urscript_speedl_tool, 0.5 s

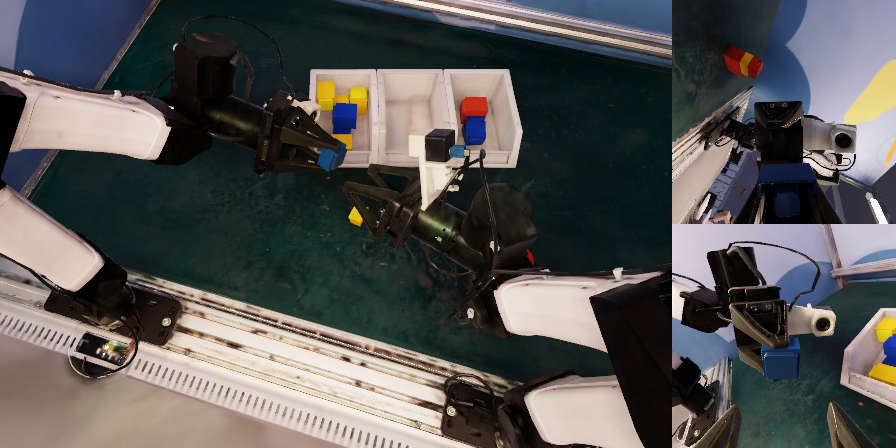R 37 522 318, -80 5 60, 55 45 70, 58. L -15 511 355, 94 14 -32, 26 -90 36, 31. Camera 699, -1 90 44, 100 1 0

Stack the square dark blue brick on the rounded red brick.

speedl(in_tool([0.000, 0.000, 0.000, 0.00, 0.00, -0.01]), a=5) # right
rq_move(104) # right
speedl(in_tool([0.000, -0.002, 0.000, 0.00, 0.00, 0.00]), a=5) # left
rq_move(255) # left
